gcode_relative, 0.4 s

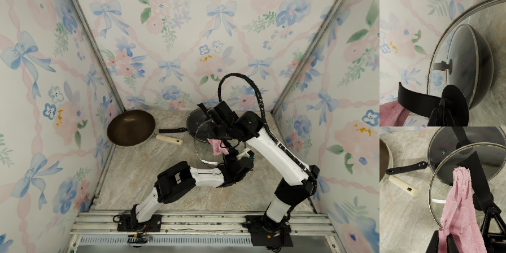R 312 -33 317, 55 20 -81, 5 -98 -20, 8. L 333 -125 177, 99 7 -12, -12 -10 -99, 6. Camera -118 78 882, 63 -1 -77, 1 -100 1

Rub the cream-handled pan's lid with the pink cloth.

T1 G91 G1 X31.4 Y-46.4 Z8.0 A3.0 B1.4 C2.0 S0.0
T2 G91 G1 X0.0 Y0.1 Z0.3 A0.0 B0.0 C0.0 S0.0
